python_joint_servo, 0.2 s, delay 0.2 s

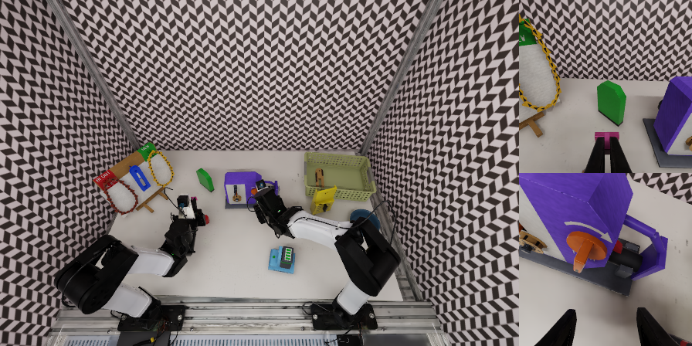R joints 41 95 55 -5 21 8, 363 -68 101, 72 15 -68, 34 -93 16, 58. L joints -31 87 15 65 -34 -4, 351 206 145, 99 6 -10, 6 -100 1, 4. Camera -111 -40 878, 63 0 -78, -1 -100 0
right.servo_j([0.722, 1.658, 0.951, -0.091, 0.373, 0.142])
right.gripper.move(0.058)
left.servo_j([-0.536, 1.510, 0.265, 1.142, -0.593, -0.064])
left.gripper.move(0.004)

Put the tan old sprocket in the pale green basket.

right.servo_j([1.031, 2.149, 0.999, 0.729, 0.928, 0.315])
left.servo_j([-0.535, 1.515, 0.268, 1.129, -0.574, -0.063])
left.gripper.move(0.000)
